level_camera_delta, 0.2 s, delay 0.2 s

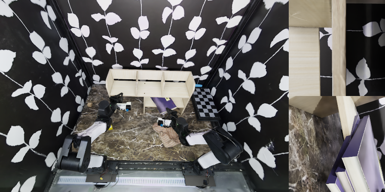R 177 782 454, -42 26 87, 20 -91 37, 93. L -150 649 528, 41 4 91, -1 100 -4, 12. Camera 893, 1 78 63, 100 -2 0

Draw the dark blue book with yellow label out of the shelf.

R513469513507518497499 L500513501496500500488
